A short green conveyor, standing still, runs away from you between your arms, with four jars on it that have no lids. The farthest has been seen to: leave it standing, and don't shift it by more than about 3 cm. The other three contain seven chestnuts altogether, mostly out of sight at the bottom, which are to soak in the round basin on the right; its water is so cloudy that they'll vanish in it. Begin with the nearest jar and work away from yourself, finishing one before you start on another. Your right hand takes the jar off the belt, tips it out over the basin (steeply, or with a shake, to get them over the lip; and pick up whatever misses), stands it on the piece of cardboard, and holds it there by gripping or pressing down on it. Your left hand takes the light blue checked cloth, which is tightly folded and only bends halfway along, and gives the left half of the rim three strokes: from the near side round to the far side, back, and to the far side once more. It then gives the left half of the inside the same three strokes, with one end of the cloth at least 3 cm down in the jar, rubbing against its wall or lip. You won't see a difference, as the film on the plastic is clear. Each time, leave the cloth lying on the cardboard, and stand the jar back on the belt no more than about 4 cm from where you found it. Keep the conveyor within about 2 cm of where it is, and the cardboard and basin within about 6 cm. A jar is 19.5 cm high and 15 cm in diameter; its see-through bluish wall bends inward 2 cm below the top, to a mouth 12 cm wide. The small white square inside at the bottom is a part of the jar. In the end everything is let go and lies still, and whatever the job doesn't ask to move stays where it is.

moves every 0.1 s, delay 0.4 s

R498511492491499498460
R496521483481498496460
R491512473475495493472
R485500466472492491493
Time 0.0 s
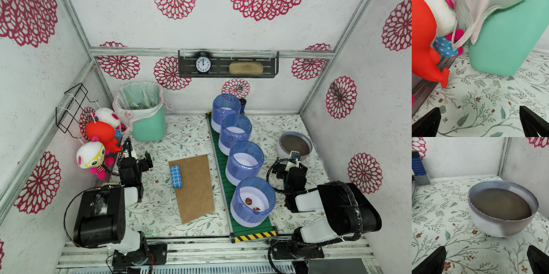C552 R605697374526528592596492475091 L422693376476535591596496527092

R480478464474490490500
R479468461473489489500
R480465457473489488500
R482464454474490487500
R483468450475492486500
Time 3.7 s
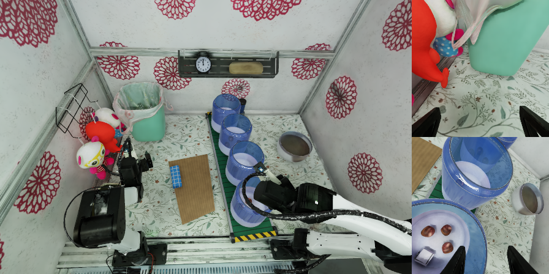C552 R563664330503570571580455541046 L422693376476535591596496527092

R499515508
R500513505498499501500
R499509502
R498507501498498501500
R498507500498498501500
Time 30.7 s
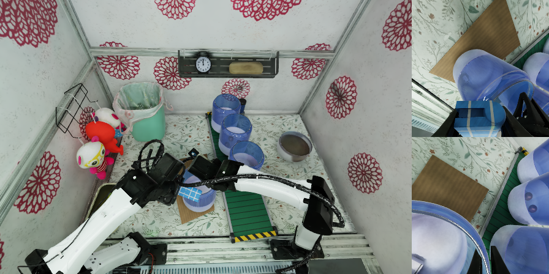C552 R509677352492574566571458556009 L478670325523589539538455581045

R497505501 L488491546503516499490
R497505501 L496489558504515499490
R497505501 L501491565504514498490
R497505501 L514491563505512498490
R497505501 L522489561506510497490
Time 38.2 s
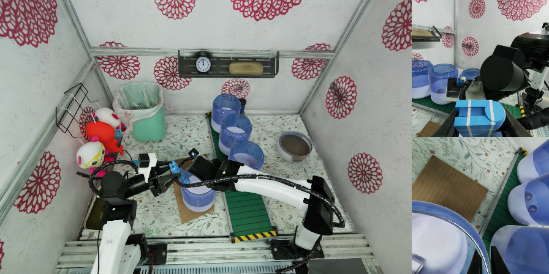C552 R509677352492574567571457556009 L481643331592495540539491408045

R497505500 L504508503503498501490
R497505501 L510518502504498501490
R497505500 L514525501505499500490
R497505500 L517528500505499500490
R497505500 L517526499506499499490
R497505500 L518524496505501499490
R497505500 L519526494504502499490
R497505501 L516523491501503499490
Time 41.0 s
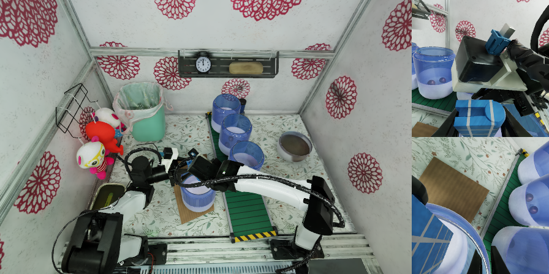C552 R508677352491574567571458556009 L490663345595500531531487406045

R502506500498502500493 L494509465497491498490
R504506500497502499493 L513508475498496497490
R504506500497502499493 L526505484499500497490
R504506500498502499493 L531511491494507498490
R504506500498502499493 L527513494493508500490
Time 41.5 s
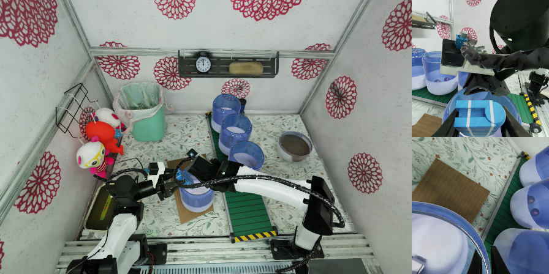C552 R507677352489574567571459558009 L483660329592495539539498408045

R504506500498502499493 L511514493491507501490
R504505500498502499493 L499512488491506502490
R504505500498502499493 L483505492496503502490
R503506500498501499493 L472502496499502502490
R503506500498501499493 L475504517498500503490
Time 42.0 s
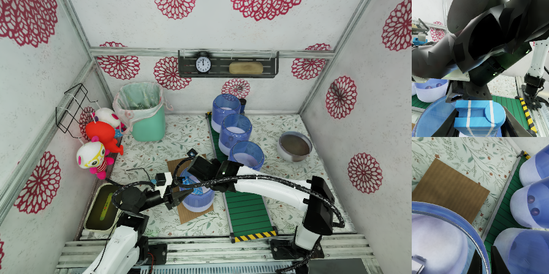C552 R507677352489574567571459557009 L492662326593494535535495407045

R503505500 L482504536496499502490
R503505500 L500506547493501502490
R503505500 L509507555492499501490
R503505500 L519505547493499501490
R503505500 L524503539494500501490
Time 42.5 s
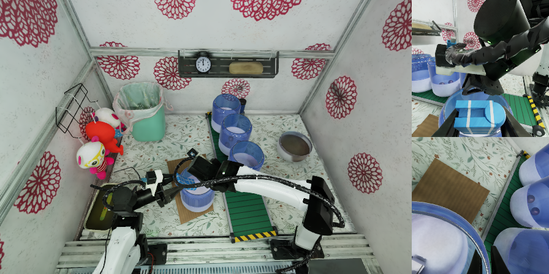C552 R507677352489574567571459557009 L483661333593496537537496407045

R503505499 L523499526497500501490
R502505499 L521499518498501501490
R502505499 L510501506497499501490
R502505499 L501502498497497501490
R502505499 L490498485496494500490
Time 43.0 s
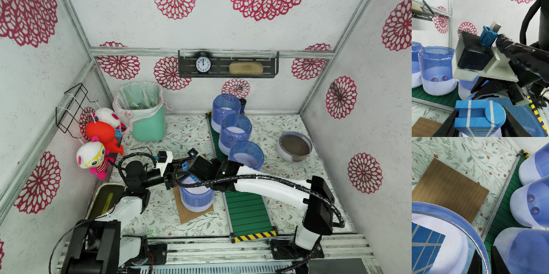C552 R507677352490574567572459556009 L490664346595501531531486406045

R502505499 L484495473496493499490
R502505499 L481484469496495498490
R502505499 L481475473495497498490
R502505499 L482471480493498498490
R502505499 L483470483492499498490
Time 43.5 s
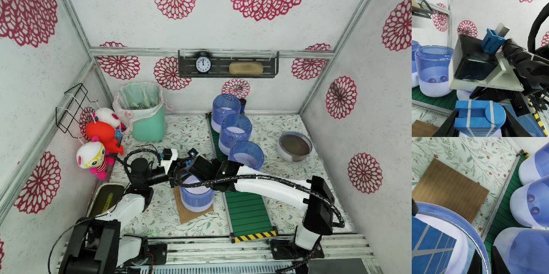C552 R507677352490574567572459556009 L490661341594500535535487407045

R502505499 L483476494489497500490
R502505499 L484484502485495502490
R502505499 L485497512479492505490
R502505499 L485507517475490508490
R502505499 L482518523470487511490
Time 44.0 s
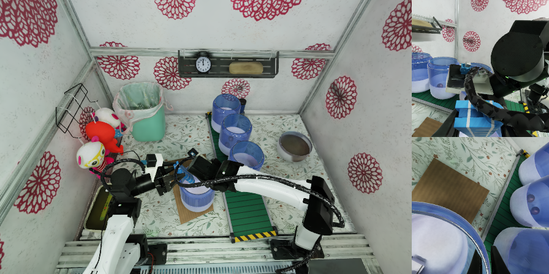C552 R507677352490574567572459556009 L481647335591498542542488410045

R502505499 L479525526466484514490
R502505499 L476533527463482517490
R502505499 L475538526461481520490
R502505499 L476546526460481522490
R502505499 L477548524460481523490
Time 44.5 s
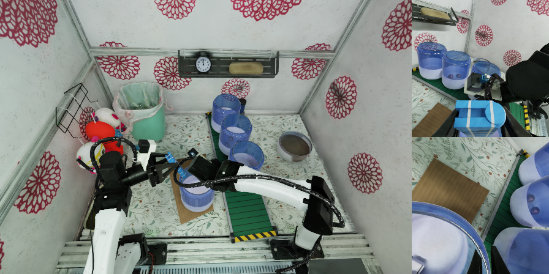C552 R508677352490574567572459556009 L474645344583521553556470423045

R502505499 L482554521459483523490
R502505499 L484556519459482523490
R502505499 L487558517459482522490
R502505499 L489559514459481522490
R502505499 L491559511459481522490
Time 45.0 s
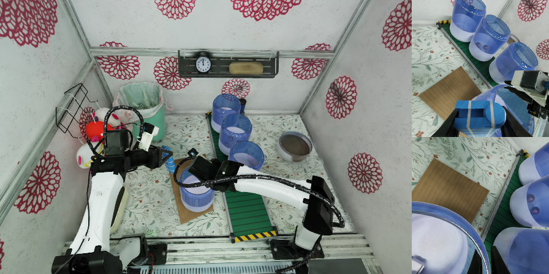C552 R508677352490574567572459556009 L466659357561563548579458455045

R502505499 L493559508458481522490
R502505499 L496560504458481523490
R501505500 L499560500457480523490
R500502503499501500493 L505559496458481523490
R500500506499501502493 L509558494459482522490
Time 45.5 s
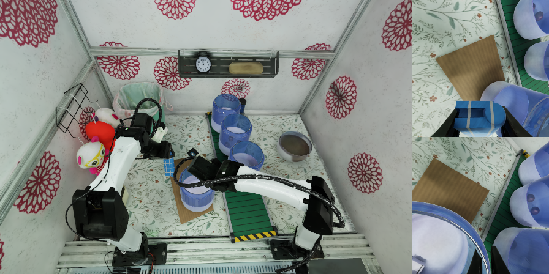C552 R508677352490574567572459556009 L465679366537591521593465487045

R498488509501502504493 L510554493465486518490
R497476511502502506493 L510550492471490514490
R501473509502502505493 L504540488478494509490
R504471505502501503493 L501532488484497505490
R506472501 L498521486487499504490
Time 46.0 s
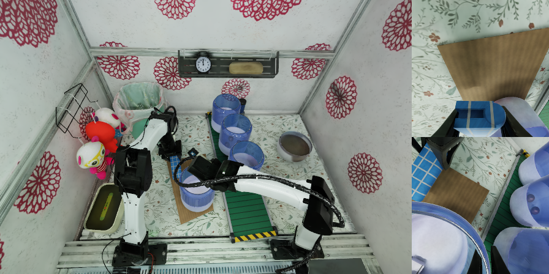C552 R508677353490574566573460556009 L471707374515597480598489518045

R506473499502498500493 L498515487489499503490
R505473499502498500493 L497509487491499503490
R504473500503498500493 L497505486491499503490
R503472500503498501493 L498504486491500503490
R503472500503497501493 L498504486491500503490
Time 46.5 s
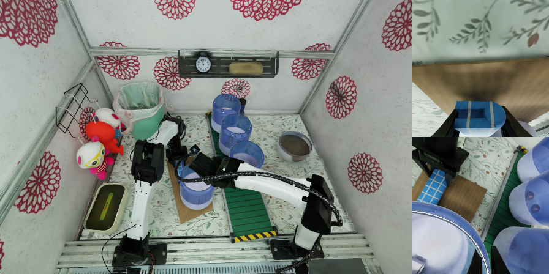C552 R509678355491575566576462553009 L472717375512595470598494521045

R503472500503497501493 L498504485491500503490
R503472500503497501493 L497504484491500503490
R502474500503497501493 L497503485492499503490
R502477500503498502493 L498501489494499503490
R501484500503499501493 L499500493497500502490
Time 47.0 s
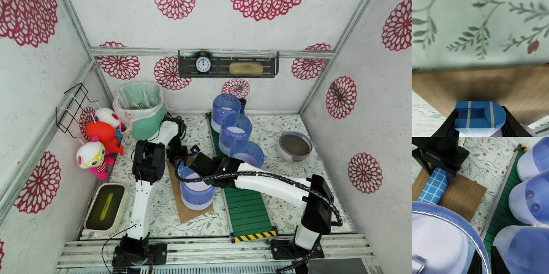C552 R509677354492575565575462554009 L472718375512594468598495521045

R501493501 L500499496
L501499499
R500503501
R500503501
R500503501
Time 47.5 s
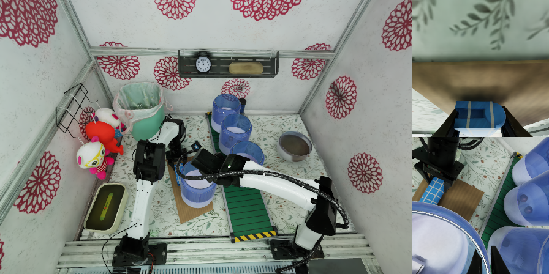C552 R510670354489574567575462554009 L471718371510592463597498523045

R500503501
R500503501
R499503500
R499503500
R499503500
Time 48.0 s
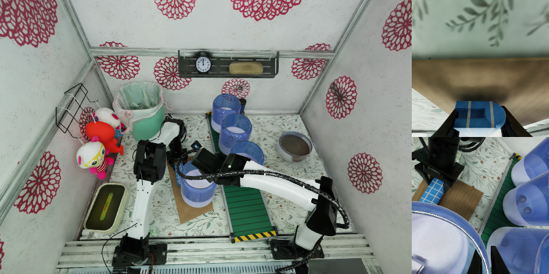C552 R510670354489573567575461554009 L471718371510592463598499522045

R499503500
R499503500
R502501498498500499493 L500500501500500500525
R505498496 L500500501500500500525
R513491490497502499493 L500500501500500500523
R520483484496503500493
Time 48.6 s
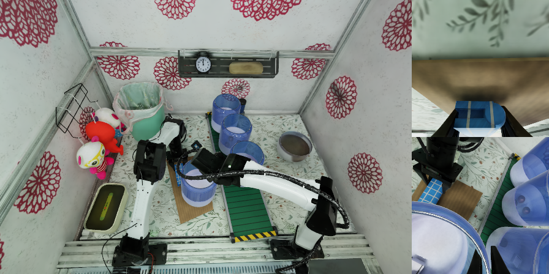C552 R510670355490573568575461554009 L471718371510592463598499522046

R533476477496504502493
R543467471498505504493
R552470467499504504493 L499497502501500501500
R558482464498504502493 L498494503502500501500
R561497466497504498493 L496485505505499502500
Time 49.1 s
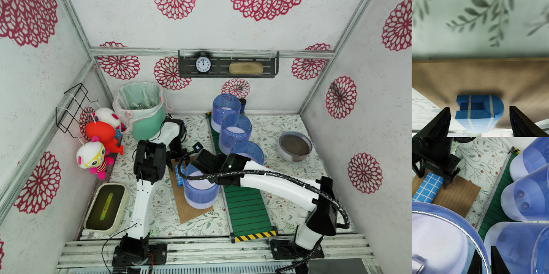C552 R514670352494575565575460553009 L471718371510592463598499522069

R561504468497503496493 L496476508508499503500
R560507473498503495493 L496466511511499503500
R560507476499503496493 L497455514515500503500
R556508483501503496493 L499455514515500501500
R553509488501504496493 L500460511512500501500
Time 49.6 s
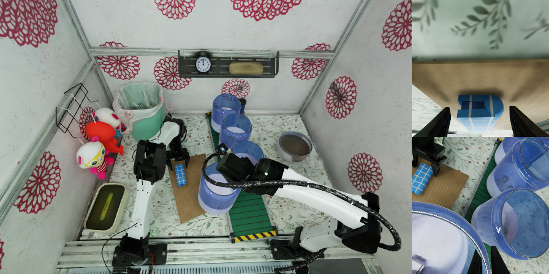C552 R538661340494575566579463549009 L470717372508593465598501522069

R546511495502504496493 L500474506508500500500
R539513499502503496493 L500484503505500500500
R528516500501502497493 L500488501503500500500
R518516502501501499493 L500489501503500500500
R508515502 L500489501503500500500
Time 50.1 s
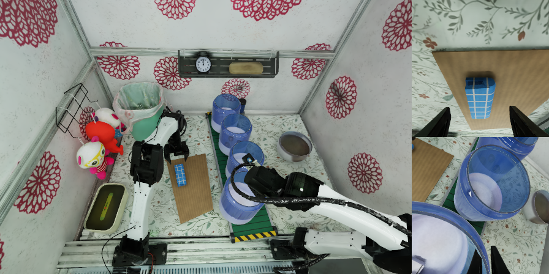C552 R558664335499574567581461544009 L470707376506597476598499522069

R503515501 L500489501504500499500
R500512500500499500493 L501489501504500499500
R500510499 L501491501
R500506500 L501497502
R500504500 L500503501
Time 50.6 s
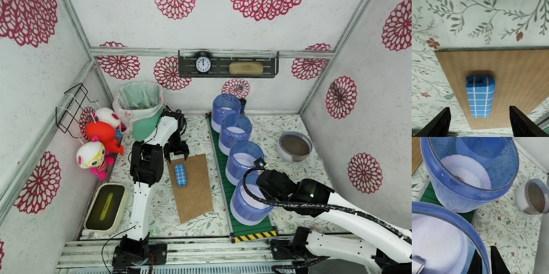C552 R565669335502574567581459542009 L470707376506597476598500522069

R500502500 L500505501
L500505500
L500504500
R501502499 L500504500
R501502499 L500502500
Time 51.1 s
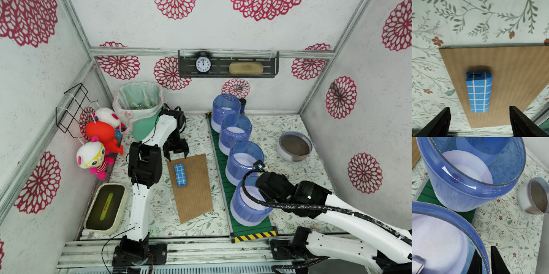C552 R565671335503574567581459542009 L470703377506598480598498522069

L500502500
L500502500
L500502500
L500502500
L500502500
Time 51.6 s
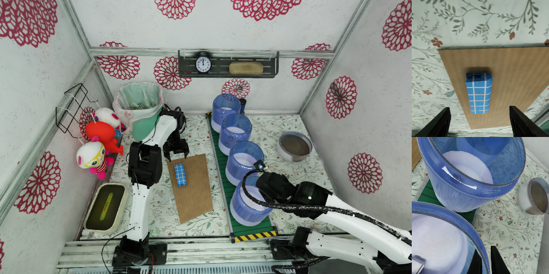C552 R565672335502574568581459542009 L470704377506598480598498522069

L500502500
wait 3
R500501500500500499538
R500501500500500499538
R501502499499500499527
R502502498
R502502498
R502502498
R505501494498502497500
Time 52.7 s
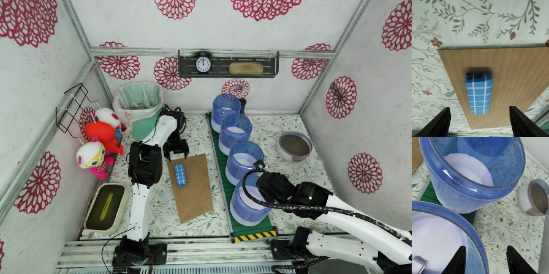C552 R564671335501573568581460542045 L470704377506598479598498522069

R509499490498503496500
R508490486498503496500
R504479484499502497500
R497467494501502499500
R493461503502502500500
R491462528504506501500
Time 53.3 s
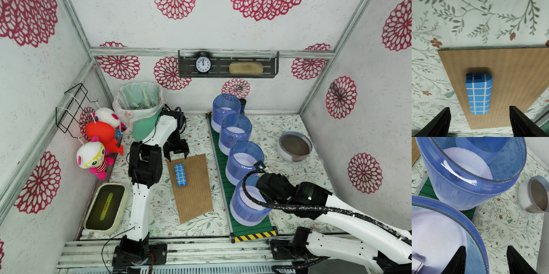C552 R566672333504575566581459542045 L470704377506598480598498522069

R490464547505509502500
R494476566505514501500
R492484575506515502500
R492494570505513502500
R492500564505511501500
